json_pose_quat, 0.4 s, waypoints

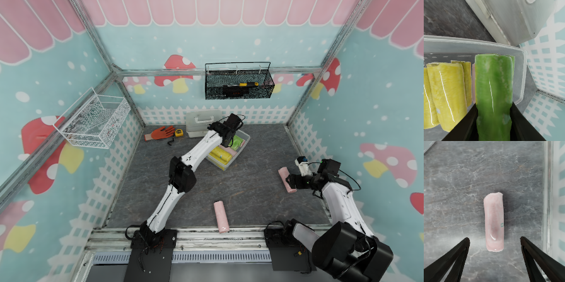R 244 -396 100, 49 4 -87, 7 -100 -1, 84. L 479 -49 152, 54 -13 -83, 66 -54 52, 37. Camera -54 42 797, 62 -1 -78, -1 -100 0
{"right": {"position": [0.244, -0.396, 0.100], "rotation": [0.013, -0.967, -0.032, -0.252], "gripper": 0.084}, "left": {"position": [0.479, -0.049, 0.152], "rotation": [0.192, 0.851, 0.438, 0.219], "gripper": 0.037}}

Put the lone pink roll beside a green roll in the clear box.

{"right": {"position": [0.262, -0.396, 0.045], "rotation": [0.016, -0.967, -0.045, -0.251], "gripper": 0.085}, "left": {"position": [0.477, -0.049, 0.104], "rotation": [0.187, 0.852, 0.438, 0.217], "gripper": 0.024}}
